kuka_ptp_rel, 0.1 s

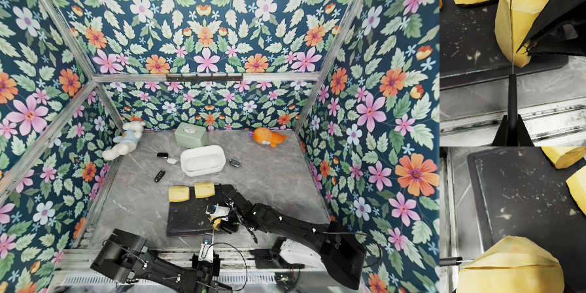R joints 52 65 29 -18 -17 -20, 137 -56 72, 12 62 -78, 98 -21 -2, 64. L joints -108 108 66 -54 -47 -102, 25 -21 58, 72 -15 -68, -17 -99 4, 9. Camera -112 -63 889, 63 0 -78, -1 -100 -1

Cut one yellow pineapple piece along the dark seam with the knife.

R: PTP_REL {A1 0.00, A2 0.05, A3 -0.07, A4 0.11, A5 0.00, A6 0.00}
R: GRIP(61.1)
L: PTP_REL {A1 0.01, A2 0.32, A3 -0.27, A4 0.61, A5 0.00, A6 0.01}
L: GRIP(0.5)
